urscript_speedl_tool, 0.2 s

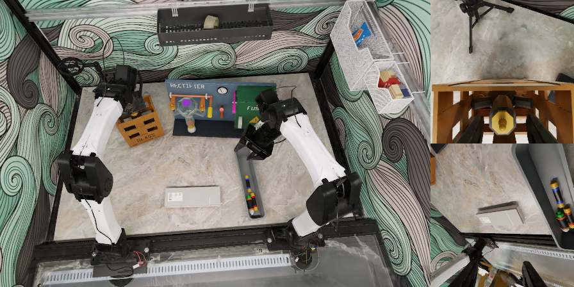R 84 778 363, -51 85 -13, 80 42 -44, 45. L -318 805 566, -18 88 44, 92 0 39, 47. Camera 992, -1 89 46, 100 1 0

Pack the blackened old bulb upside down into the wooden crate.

speedl(in_tool([0.000, 0.000, 0.000, 0.00, 0.00, 0.00]), a=5) # right
rq_move(134) # right
speedl(in_tool([0.003, 0.000, -0.104, 0.00, 0.00, 0.00]), a=5) # left
rq_move(129) # left
